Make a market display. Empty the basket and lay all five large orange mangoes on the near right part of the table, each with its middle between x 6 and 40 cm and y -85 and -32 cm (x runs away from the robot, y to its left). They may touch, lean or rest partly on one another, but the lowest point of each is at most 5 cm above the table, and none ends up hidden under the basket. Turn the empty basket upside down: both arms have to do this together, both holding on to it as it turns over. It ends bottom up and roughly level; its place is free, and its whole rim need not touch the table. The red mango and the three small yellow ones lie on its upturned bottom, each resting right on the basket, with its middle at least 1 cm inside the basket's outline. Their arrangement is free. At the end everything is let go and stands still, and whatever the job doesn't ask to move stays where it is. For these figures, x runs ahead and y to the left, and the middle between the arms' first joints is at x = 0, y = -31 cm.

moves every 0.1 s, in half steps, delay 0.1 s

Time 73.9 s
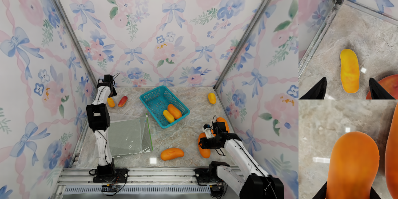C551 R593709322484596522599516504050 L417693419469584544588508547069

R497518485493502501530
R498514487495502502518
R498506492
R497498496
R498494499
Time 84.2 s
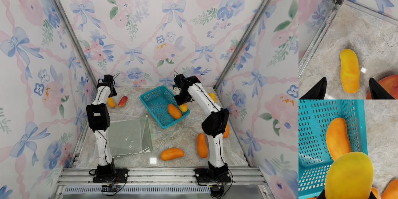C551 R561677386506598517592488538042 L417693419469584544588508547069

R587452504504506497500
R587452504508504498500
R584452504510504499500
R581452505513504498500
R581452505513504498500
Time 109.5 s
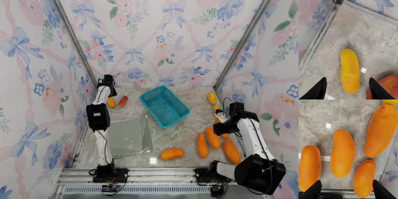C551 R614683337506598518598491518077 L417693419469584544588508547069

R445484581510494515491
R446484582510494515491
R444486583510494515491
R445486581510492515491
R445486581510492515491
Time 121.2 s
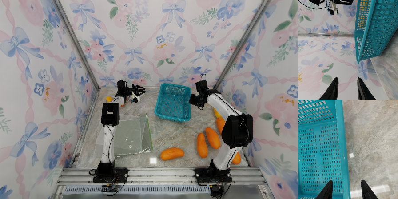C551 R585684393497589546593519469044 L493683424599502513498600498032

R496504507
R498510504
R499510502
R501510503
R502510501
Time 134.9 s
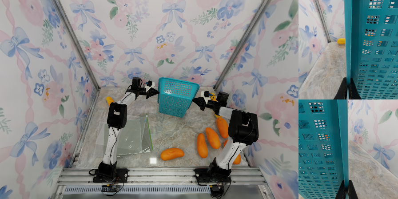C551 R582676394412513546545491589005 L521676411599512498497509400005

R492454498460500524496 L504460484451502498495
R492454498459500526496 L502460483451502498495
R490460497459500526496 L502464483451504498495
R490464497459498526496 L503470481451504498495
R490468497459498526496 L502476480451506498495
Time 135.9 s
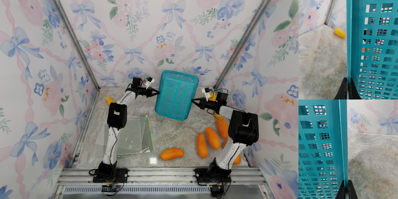C551 R582678393412517545546554571005 L520677411599516500509449415005

R492532493453502520496 L498542474440506502496
R491544495451502519496 L497554476439504503496
R492554493449504518496 L496566478438504505496
R492558493449506518496 L496566478440502506496
R492558493451506515496 L495566479442500507496
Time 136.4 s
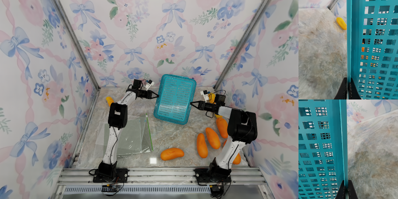C551 R581686391412521542542577548005 L520685409598521498515425436005

R492562493449506514496 L494568481442498510496
R494566494449508511496 L495572484443494513496
R495570497447510510496 L495574488443492513496
R495564502450510500496 L494568490450492521496
R496560507455510491496 L497564494456492526496
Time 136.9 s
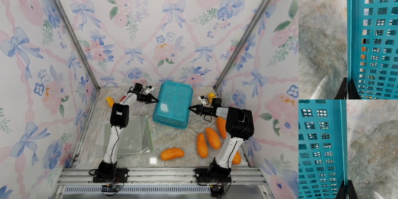C551 R580699389412528539537591517005 L519698407596528495525410465005

R499552511462510486496 L497558494463492526496
R498550508468510487496 L495558488469492524496
R497544505475508487496 L495558488475494521496
R500544509481508485496 L499558490480494521495
R502540513487506482496 L499554493485496519495
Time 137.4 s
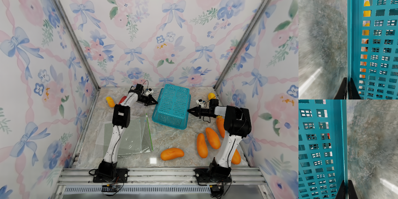C551 R580706388414537535537593493005 L519704407593537493536408484005

R502538517492504482496 L499548493490496519495
R503534520497504480496 L499546493490498518495
R501532519500502479495 L499546493495500518495
R502532517501502478495 L499548493498502517495
R502530517502500479495 L499548493498502517495
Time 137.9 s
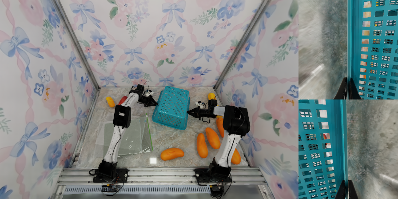C551 R580711387416544533541590484006 L519708407590543494542410490006

R501522519505498482495 L498544492500502513495
R499516518508498486495 L498538492501502512495
R499508518511498488495 L498534492500504509495
R499506518510498490494 L498534492501504507495
R498504517512496491494 L498532492501504507495
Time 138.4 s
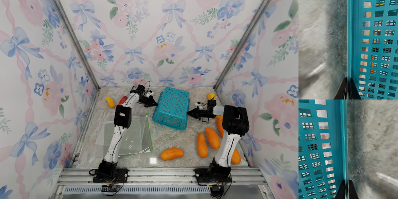C551 R580714387419549533545587480006 L519710407589546494545411491006

R498504517512496491494 L496532491501504507495
R498502517512496491494 L496532491501504507495
R498502517512496491494 L496532491501504507495
R498502517511496492494 L496532491501504507495
R498502517511496492494 L496532491501504507495
R499502515511496492494 L496532491501504507495
R499500515511496492494 L498532492500504504495
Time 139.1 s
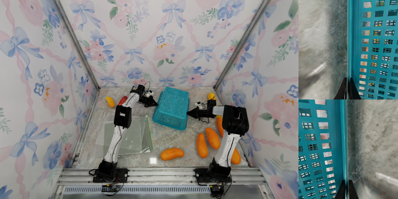C551 R580714388420550533546587480006 L519710407588547494546412491006

R499498515511496492494 L498530492500504504495
R499498515513496493494 L496530491500504504495
R499498515513496493494 L496530491500504504495
R499500515511496492514 L498532492501504507514
R499502515510496490506 L499534490501504510507
R501502514509496491500 L496534491501506510505
R502492513510496499500 L495526488498508504500
R511488508509498505500 L488520489498508499500
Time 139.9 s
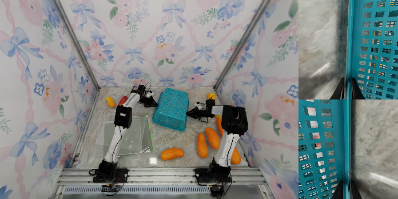C551 R581717388424557532553582481013 L519713408585553496553416490013

R518490505508498507500 L477520488497508496500
R531488501508500507500 L466516491498508495500
R545488497507502508500 L454514498499506493500
R566470492507506504500 L433494507502502496500
R584452488504510500500 L414472517505496498500
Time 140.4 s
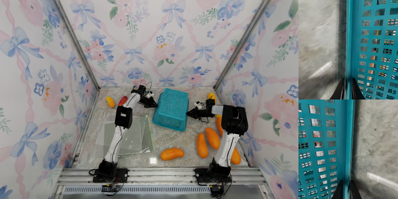C551 R581717388424557531556582485012 L519714406583555494555417489013

R606442489512512491500 L391460525517494502500
R617432490521512482500 L373452534527492508500
R620428492529510472500 L358440539537492511500
R620432492531508467500 L357434546545494513500
R619440489529508463500 L359442542544496515500
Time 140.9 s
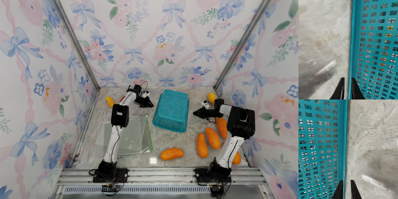C551 R595711385430562537563577490012 L508711406581559498558420486013

R619442489527508462500 L361458534541498517500
R620442488526508460540 L360468527535498519540
R622440489526508457540 L358472523532498520540
R624438490525508454540 L355468520532496520540
R626438491524508452523 L355464515530498521522
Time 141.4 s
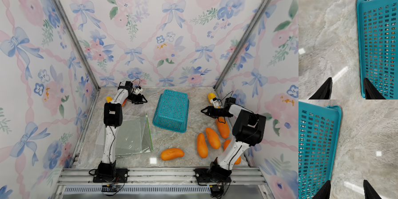C551 R611703384446570546579561500055 L491705410575566510565430472056

R627442487522508451515 L355462512530498521513
R628444485521508448500 L356462513530498521500
R629450484520508447500 L356466506527498521500
R628454485519508444500 L356468502526498523500
R627460487518508442500 L357470500525500525500
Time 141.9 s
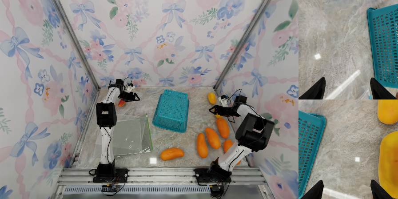C551 R629697382470579554595532506074 L472699413566571522573444462073

R629466488517510439500 L356470497524500527500
R603470490514510453500 L357472495523500528500
R577476487511510472500 L362474494523500528500
R555480487508510486500 L383478489517500523500
R546482486508512493500 L394480490516500525500
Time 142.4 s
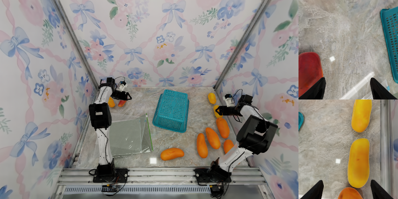C551 R640695382489582557599508508074 L455696414556577532580459456073

R543480484507512495500 L401484490514500524500
R542480486508512498500 L404484489514500524500
R534482487508510498500 L405484492514498521500
R519486494505506498500 L408482494516498517500
R503492499 L419482495513498514500
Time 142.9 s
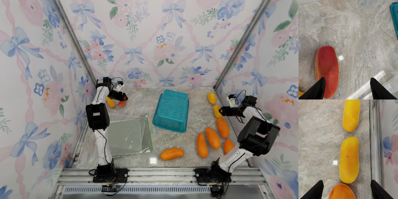C551 R646693380494580560600505503074 L449695413548580535583470453073

R496498503 L423486495514498517500
L425486496515498522500
L421486494516498525500
L420484497517498527500
L423482499517498523500
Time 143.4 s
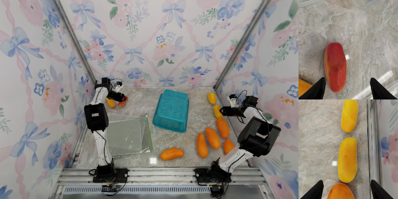C551 R646693380495580560600505503074 L445696413542583538585478452073

L430484499515498519500
L438486496511498513500
L441486495509498509500
L444484495508498507500
L445484493506498506500
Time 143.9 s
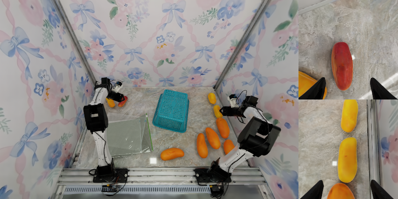C551 R646693380495580560600505503074 L443696413537583541586486451073

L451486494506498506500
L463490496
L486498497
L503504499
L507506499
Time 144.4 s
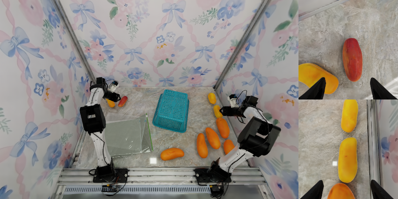C551 R645693380494580560600505503074 L435693413534583544587491452073

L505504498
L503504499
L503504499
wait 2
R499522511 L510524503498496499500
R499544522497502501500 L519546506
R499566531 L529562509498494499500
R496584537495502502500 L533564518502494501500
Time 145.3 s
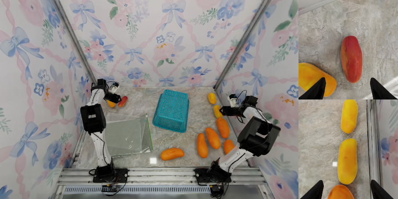C551 R645696382494580560600506502074 L438699411534584543587489452073

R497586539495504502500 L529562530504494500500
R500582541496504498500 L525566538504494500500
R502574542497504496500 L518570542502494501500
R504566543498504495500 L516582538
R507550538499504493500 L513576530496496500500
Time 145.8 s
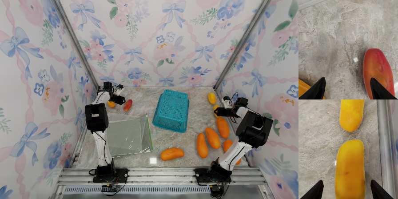C551 R643709388491581558600509502074 L443706416533583545588491453073

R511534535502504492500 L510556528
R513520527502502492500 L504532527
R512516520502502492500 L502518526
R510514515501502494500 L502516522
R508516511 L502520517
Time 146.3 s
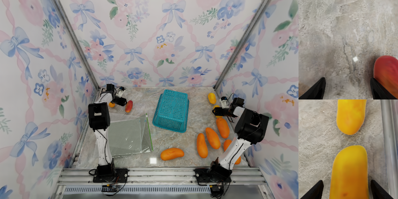C551 R644713392492581559600508502074 L445713418533583545588490454073

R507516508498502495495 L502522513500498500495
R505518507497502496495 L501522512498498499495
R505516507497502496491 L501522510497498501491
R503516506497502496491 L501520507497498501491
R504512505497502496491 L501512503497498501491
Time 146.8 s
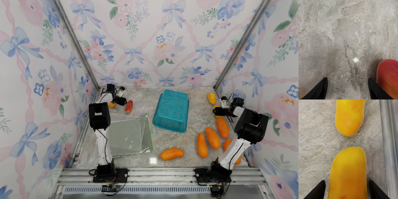C551 R644714392493581558600508501065 L445715419533583545588490454064

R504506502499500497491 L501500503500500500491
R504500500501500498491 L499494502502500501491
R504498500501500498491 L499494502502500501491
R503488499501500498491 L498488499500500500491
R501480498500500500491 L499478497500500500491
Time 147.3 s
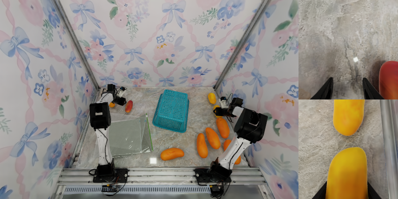C551 R644715393494581558600506501048 L445716420532583545589490455045

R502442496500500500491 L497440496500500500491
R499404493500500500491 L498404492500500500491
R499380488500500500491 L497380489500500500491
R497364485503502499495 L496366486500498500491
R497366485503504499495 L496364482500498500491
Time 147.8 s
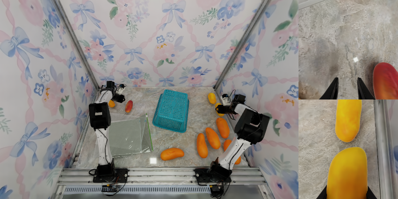C551 R645705394495581558600506501042 L445707421532583545589490455030

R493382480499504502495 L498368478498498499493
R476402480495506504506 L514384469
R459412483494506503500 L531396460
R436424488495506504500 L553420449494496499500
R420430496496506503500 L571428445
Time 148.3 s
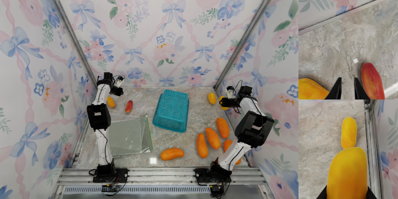C551 R642686395497581559600505498042 L447687421532583546589491456022

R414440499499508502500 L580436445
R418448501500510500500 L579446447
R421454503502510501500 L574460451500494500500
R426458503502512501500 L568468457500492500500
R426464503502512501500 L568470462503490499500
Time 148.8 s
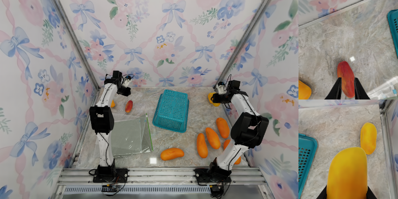C551 R625681399497582557600506497042 L464681413532584544589490455022

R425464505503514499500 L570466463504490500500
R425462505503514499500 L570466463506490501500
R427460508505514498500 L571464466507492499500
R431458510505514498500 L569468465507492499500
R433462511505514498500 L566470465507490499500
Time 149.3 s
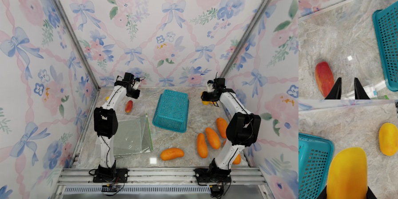C551 R607680402498583556600507494042 L481680406531585543589490456022

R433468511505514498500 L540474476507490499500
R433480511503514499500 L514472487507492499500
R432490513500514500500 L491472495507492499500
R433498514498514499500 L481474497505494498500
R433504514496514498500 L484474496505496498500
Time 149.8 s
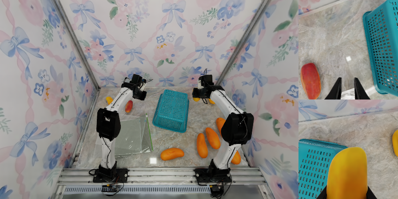C551 R588675407500580560599507491042 L491680403530585544590490458022

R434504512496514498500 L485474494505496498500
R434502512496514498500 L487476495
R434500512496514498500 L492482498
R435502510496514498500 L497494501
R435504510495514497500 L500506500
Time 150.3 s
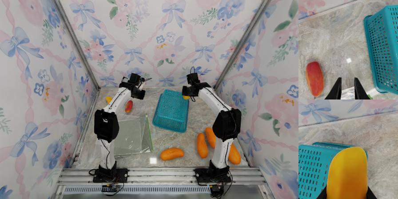C551 R572675411501580560599507488042 L489675402530583547591490459022

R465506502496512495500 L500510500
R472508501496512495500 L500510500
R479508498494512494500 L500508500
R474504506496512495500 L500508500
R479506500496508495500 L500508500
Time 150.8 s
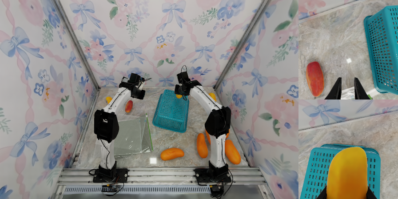C551 R560675415504580560598508484042 L488675402530583547591491459022

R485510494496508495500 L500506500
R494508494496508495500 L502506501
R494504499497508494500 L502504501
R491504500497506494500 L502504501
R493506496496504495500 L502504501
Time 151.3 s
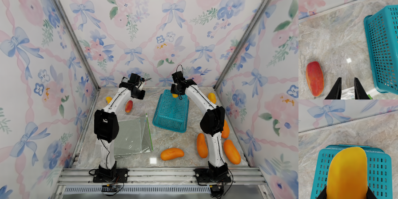C551 R554676416505580560598508481042 L488676402530583547591490459022

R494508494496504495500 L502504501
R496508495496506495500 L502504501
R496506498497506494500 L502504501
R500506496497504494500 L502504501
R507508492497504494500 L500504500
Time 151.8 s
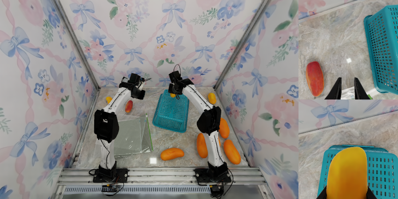C551 R551676417505580559598508481042 L488676402530583547591490459022

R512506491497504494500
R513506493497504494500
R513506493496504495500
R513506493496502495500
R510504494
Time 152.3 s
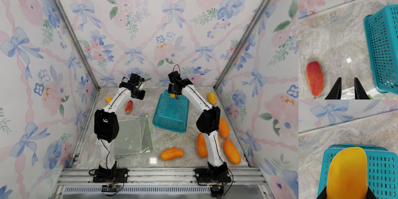C551 R551677416506581559598507480042 L488676402530583547591490459022

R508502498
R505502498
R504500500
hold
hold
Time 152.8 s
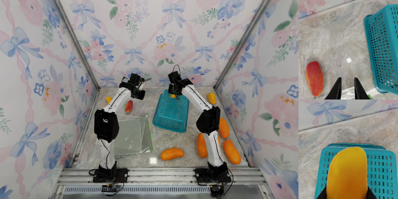C551 R551677416508581558598505479042 L488676402530583547591490459022

hold
hold
R483490511506502501500 L474500493502496501540
R463480519512502504500 L449500486502494501540
R463504519510502503500 L423502479502490501534
R465538506502502501500 L411480479509488500512
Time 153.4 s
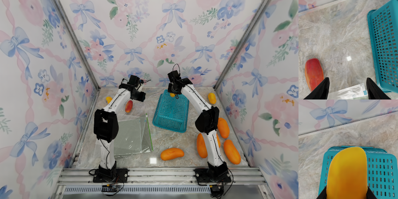C551 R550675418508579560597507479042 L484682401527585544592490462064

R478560499 L418464483516490500506
R487570502 L427462483519492499500
R492560502 L433480484517494498500
R490538506 L435498485514494499500
R491512509509500505500 L442516489514494499500
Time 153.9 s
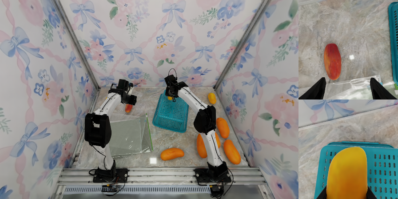C551 R547687417509581557597504478042 L465685395521585548596492472072

R491500509509500505500 L450522491514496499500
R491492504507500504500 L463528496517496498500
R492486502507500504500 L473530504519494499500
R493488501505500503500 L488504509520498497500
R494488499505500503500 L498480517520500497500
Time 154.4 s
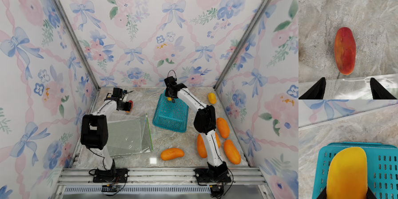C551 R547689418509580559597505478042 L457699391518586548597492478072

R495484497505500503527 L500460521519500499500
R495484497503500504527 L501462514514500499500
R495484497503500504517 L499466506510500499500
R495480497 L500468504510500499500
R494476499 L500470504508500498500
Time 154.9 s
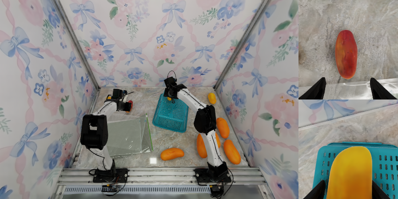C551 R547689418509580559597505478068 L457698393518583552597493477072

R495474497 L499478502505500498500
R496444491 L500492500
R497416485
R498402483 L503504499
R502392480505498503500 L501504498
